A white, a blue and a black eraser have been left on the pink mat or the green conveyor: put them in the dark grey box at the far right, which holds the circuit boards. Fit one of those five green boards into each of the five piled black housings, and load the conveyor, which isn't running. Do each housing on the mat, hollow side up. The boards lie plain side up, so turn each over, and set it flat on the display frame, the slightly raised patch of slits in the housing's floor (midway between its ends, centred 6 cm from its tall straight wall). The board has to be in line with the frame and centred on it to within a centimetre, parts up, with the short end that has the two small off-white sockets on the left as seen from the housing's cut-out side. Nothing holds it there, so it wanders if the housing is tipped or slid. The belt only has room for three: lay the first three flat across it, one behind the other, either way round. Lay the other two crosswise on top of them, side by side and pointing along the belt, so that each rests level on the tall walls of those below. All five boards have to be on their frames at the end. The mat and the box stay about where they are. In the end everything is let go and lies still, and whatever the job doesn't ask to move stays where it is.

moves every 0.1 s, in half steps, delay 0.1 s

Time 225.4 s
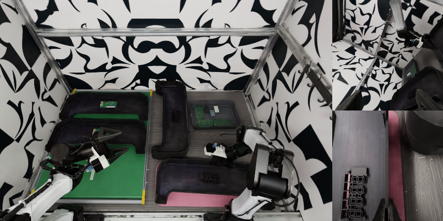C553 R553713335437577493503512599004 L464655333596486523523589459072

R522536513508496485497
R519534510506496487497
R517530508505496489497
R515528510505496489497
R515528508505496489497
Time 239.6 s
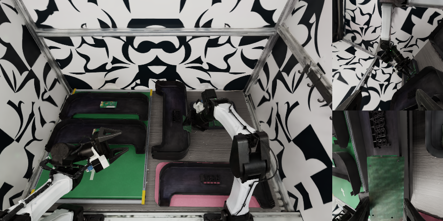C553 R527698375450585516585552487046 L464655333596486523523589459072

R452422458504500534490
R450422456505500536504
R443422439501500540500
R454426456504500532490
R456422457504500534490
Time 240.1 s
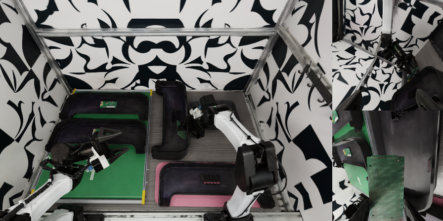C553 R518693364437577511575564482046 L464655333596486523523589459072

R453420454503500538490
R449420436499498540504
R444412431498498545500
R447406432498496545490
R449408432498496545490
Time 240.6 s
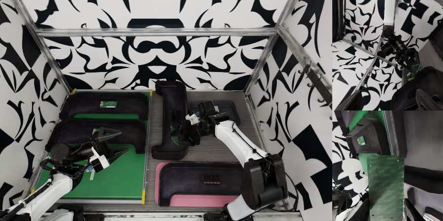C553 R510686352425565508562574476046 L464655333596486523523589459072

R453408432496496545504
R454408429494496545500
R457404431496494545490
R461402433496492545490 L505500495500502500500
R462400430494492545504 L511500489500504500500
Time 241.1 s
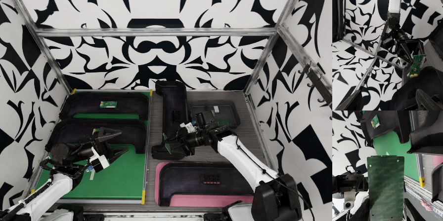C553 R502677338413549502546583468046 L464655333596486523523589459072

R467400432494492545500 L512500486500506500500
R470398427494488543490 L521500475500512502500
R474394429494486543490 L528498466502516502500
R479396432495486541490 L533498459502518500500
R487412447501490534504 L524498469502514500500
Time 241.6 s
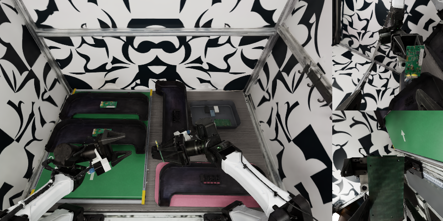C553 R496666325405529494529586459046 L468655329598487516519588457072

R492418455502490530500 L520498471502512500500
R495422460503490526490 L518498471502512500500
R496428458505490526490 L520498469502514500500
R501434460507490523490 L519500473502512500500
R503440463509492521490 L515500478502510500500
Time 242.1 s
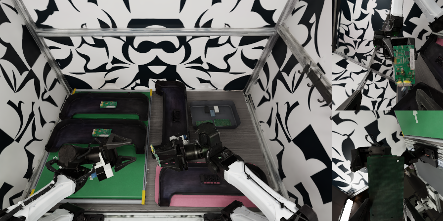C553 R493659318402517488521585452046 L473655323599486506515589456072

R502442469511492519504 L512500482502508500500
R502446471512494517500 L508500485502506500500
R504450471512494517490 L508500487502506500500
R506450471512494517490 L508500487502506500500
R506452473512494517490 L510500487502506500500
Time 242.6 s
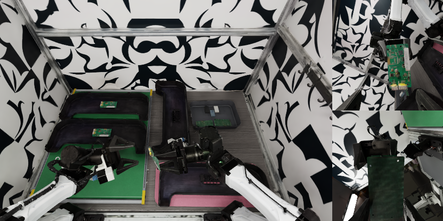C553 R492655314402512485518584450046 L476655320599486501513589455072

R507454477514494514504 L507500489
R508460481516496514500 L503500494
R508462485516496512490
R508464485518498512490
R506464485518498512490
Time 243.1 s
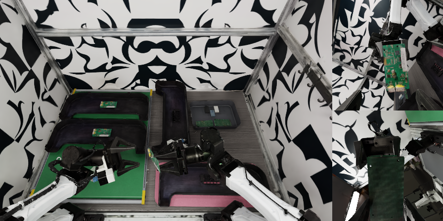C553 R492653312402509483517584448046 L477655318599486499512589455072

R506466487517498510504
R507470489515498510500
R503482494511498505490
R502490498506500503490
R500496502
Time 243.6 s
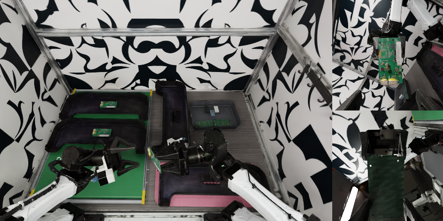C553 R493650310402506483514588454046 L477655318599486499512589456072

R500496502502500502504
hold
R500498502502500500490
hold
L506498501
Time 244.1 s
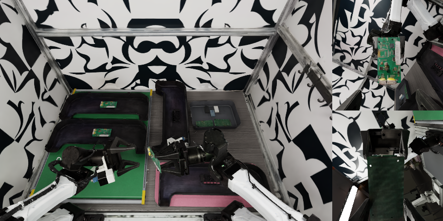C553 R493649310402506483513589455046 L477655318599486499512589456072

R500500502498500498504 L512498500498502502500
L527496503496504503500
R500500502498500498490 L539492507
L546486512496502501500
L543486517
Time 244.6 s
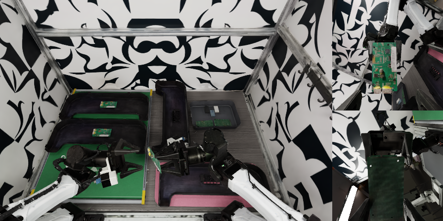C553 R493649310402506482514588455046 L481656316599488494508588454072

R498500500500500500504 L535486520
L527486519
R500500500500500500490 L522486517
L520486517
L522486515
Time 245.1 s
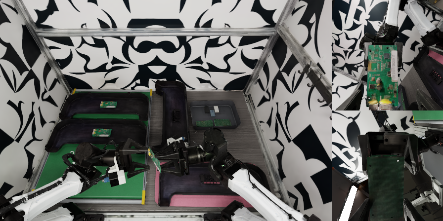C553 R493649310402506482514588455046 L487655316599488493507588453072

R500500500500500500504 L520484515500496500500
L518484516
R500500500500500500490 L516486516
L512488515
L510488513
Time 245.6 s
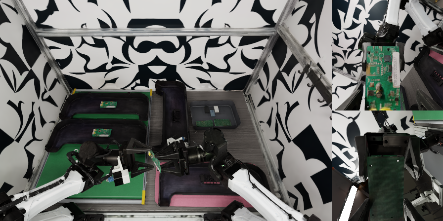C553 R493649310402506482514588455046 L490655316599489494507588452072

R500500500500500500504 L506486513
L506486511
R500500500500500500490 L506486511
L506486511
L503488510
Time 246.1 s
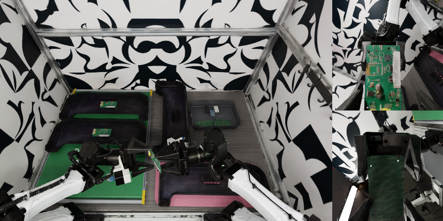C553 R493649310402506482514588455046 L490655317599489494507588452072

R500500500500500500504 L503494506
hold
R500500500500500500490
hold
L500498500500500500468
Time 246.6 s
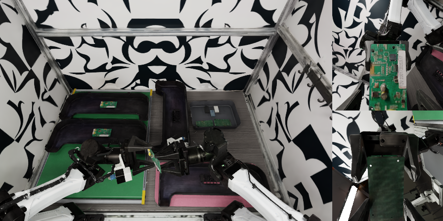C553 R493649310402506482514588455046 L491654318599488495508588453072

R500500500500500500504 L500498500500500500468
L500498500500500500483
R500500500500500500490 L500498500502500500493
L500500500500500500493
R500500500500500500504 L500498500500500500493
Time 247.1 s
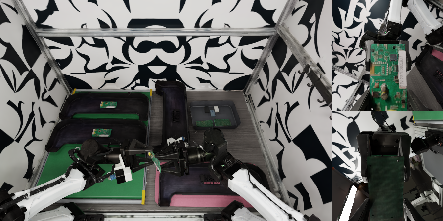C553 R493649310402506482514588455046 L491654318599488495508588453047

hold
R500500500500500500490 L500500498
L500500500
R500500500500500500504 L500500498
R500500500500502500529
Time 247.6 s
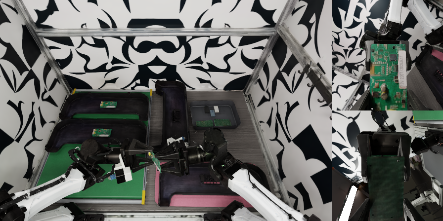C553 R493649310402506482514588455046 L491654318599488495508588453046

R500500500500500500528
R500500502500502500518
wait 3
R507500505 L496498499
R513502506 L492498499
R528504516 L490504501498500500490
